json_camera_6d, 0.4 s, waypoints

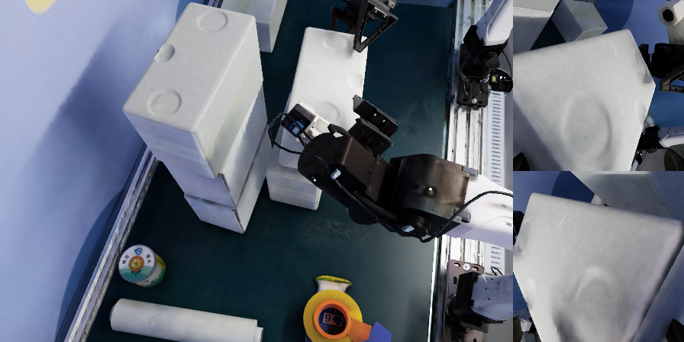R 166 -235 720, -42 89 17, -25 -30 92, 97. L 131 -74 629, -5 -63 77, 58 -65 -49, 96. Camera 896, -10 -43 -90
{"right": {"position": [0.166, -0.235, 0.720], "rotation": [-0.875, -0.343, -0.343, -0.246, -0.296, 0.923], "gripper": 0.097}, "left": {"position": [0.131, -0.074, 0.629], "rotation": [-0.816, -0.422, -0.396, 0.576, -0.652, -0.493], "gripper": 0.096}}

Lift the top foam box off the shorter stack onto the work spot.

{"right": {"position": [0.297, -0.209, 0.678], "rotation": [-0.878, -0.180, -0.443, -0.412, -0.182, 0.893], "gripper": 0.096}, "left": {"position": [0.261, -0.076, 0.623], "rotation": [-0.774, -0.567, -0.282, 0.599, -0.511, -0.617], "gripper": 0.096}}
